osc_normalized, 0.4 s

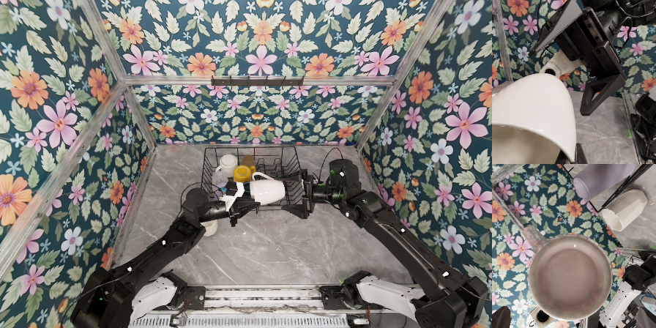R 245 -60 305, 25 90 -35, -62 -13 -77, 95. L 218 31 288, 19 -98 0, -98 -19 6, 6. Camera -122 65 899, 63 -1 -77, 0 -100 0

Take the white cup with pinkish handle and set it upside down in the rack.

[0.073, 0.222, -0.081, -0.019, 0.020, 0.005, -1.00, -0.002, -0.001, 0.002, 0.000, 0.000, 0.000, 1.00]
